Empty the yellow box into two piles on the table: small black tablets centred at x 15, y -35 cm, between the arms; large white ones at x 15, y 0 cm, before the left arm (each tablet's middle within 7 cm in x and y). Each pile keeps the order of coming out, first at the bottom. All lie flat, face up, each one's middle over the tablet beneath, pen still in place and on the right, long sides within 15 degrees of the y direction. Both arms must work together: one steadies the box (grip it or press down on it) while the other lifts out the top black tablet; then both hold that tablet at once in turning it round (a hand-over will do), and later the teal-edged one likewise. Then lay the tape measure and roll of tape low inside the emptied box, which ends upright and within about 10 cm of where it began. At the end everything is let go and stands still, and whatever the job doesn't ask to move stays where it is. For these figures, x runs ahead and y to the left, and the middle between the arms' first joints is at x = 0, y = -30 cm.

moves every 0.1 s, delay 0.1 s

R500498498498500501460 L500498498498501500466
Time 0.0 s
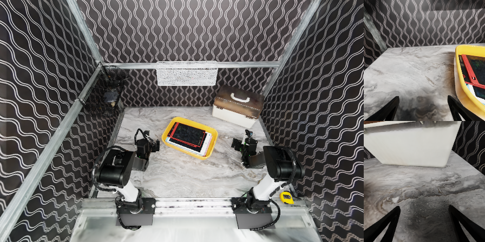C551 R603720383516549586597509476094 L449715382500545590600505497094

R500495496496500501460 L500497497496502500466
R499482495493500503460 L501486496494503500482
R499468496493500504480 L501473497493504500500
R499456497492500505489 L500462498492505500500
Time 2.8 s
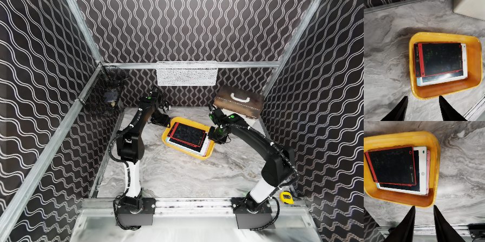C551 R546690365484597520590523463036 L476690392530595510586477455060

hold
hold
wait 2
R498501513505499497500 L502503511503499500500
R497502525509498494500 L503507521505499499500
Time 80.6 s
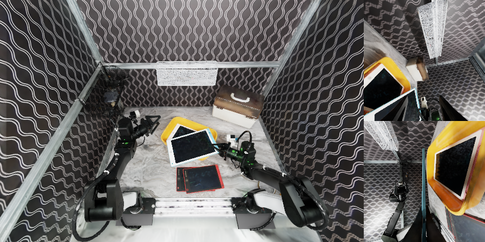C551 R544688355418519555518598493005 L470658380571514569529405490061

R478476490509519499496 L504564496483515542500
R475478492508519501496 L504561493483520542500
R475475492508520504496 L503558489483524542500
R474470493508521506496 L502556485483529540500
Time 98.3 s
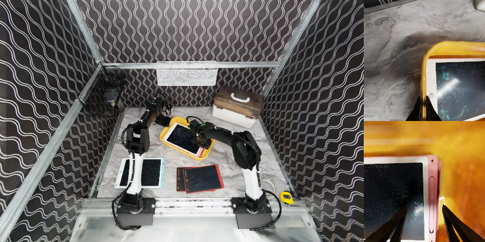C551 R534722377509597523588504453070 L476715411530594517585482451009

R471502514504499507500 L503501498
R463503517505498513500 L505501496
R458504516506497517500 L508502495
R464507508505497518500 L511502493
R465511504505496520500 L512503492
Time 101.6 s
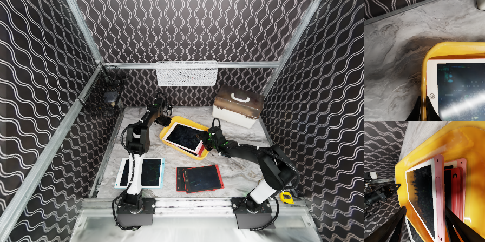C551 R529705379450561562552578465071 L476715413527594523585488450009

R479467515514491523500 L502500491493499495493
R483468511513493517500 L504500491493499495493
R486462508513495512500 L505500491493499495493
R488459508513496510500 L504500491493499496493
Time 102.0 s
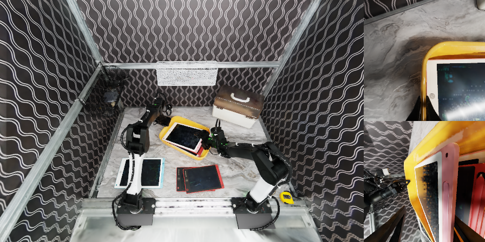C551 R525705381438550560540586470071 L476715413527594522585487449009

R490463508512497509500 L504500492494499496493
R492465508511498508500 L504500492495499496493
R493468508511498507500 L504500493496499497493
R495472507509499505500 L503500495497499498493
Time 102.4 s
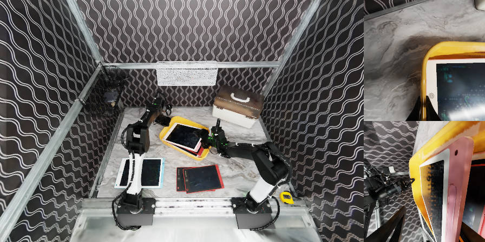C551 R523702381434545560537589474071 L476715412529594519585484450009

R497477506507500504500 L501500497
R499482505505500502500
R500487504504500501500
R500494503
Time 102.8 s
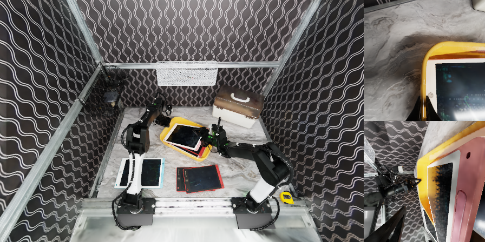C551 R522696383432539562534592480071 L477715411531594517585481451009

R501499502 L499500502
R500500501 L499500502
L499500502
L499500502
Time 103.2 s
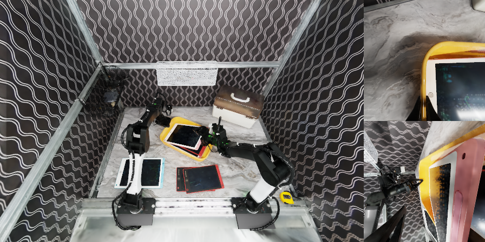C551 R522695383432538562533592481071 L477715410531593516585480451009

L499500502
R501503499 L499500502
R501503499 L499500502
R501503499
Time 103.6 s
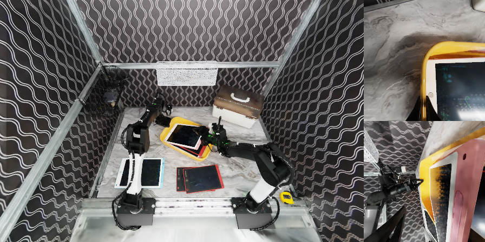C551 R522695383431537562534592482071 L477715410531593516585480451009

R501503499
R501503499
R501503499
R500502499
R500502499
R500502499499500500460 L499501500
R500502499499500500460 L500501499
R500502499499500500460
R500502499499500500468
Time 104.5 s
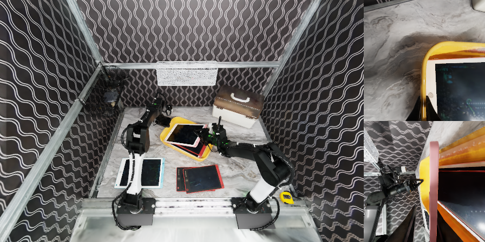C551 R522695383431538562534592482028 L477715410531593516585480451009

R500502499499500500477
R499498500500500502494
R498486498503498505500
R501481495504497506500
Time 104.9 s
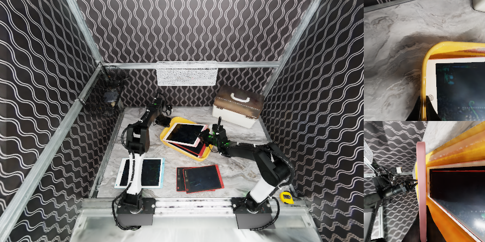C551 R524698383433542562537590478005 L477715411531593517585480451009

R513475486505496509500
R525468478506496511496
R535462471505495511496
R538458469504494511496
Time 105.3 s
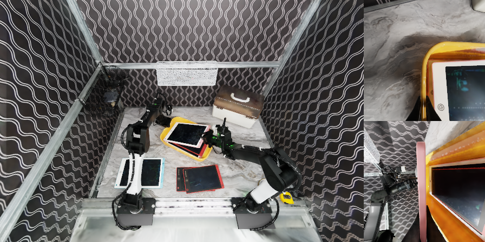C551 R529693379430537562531593480005 L478715410531593517585480451009

R528458461503487509496 L498501500
R518465452500480507496 L498501500
R509484438497469504496 L498501500
R506501427496462501496 L498501500
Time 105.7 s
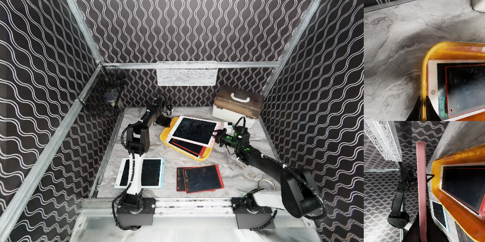C551 R541675370423522559521597492005 L478715410531593517585480451009

R506515430495464500496 L498501500
R506518436495468499496 L498501500
R491515455496480499496 L498501500
R478512471498491499496
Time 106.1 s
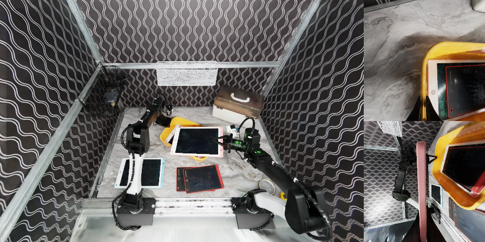C551 R544674355410521537523597499005 L478715410531593517585480451009

R455512481498500500496
R439511487498506501496
R430511490499509500496
R429512495499511500496
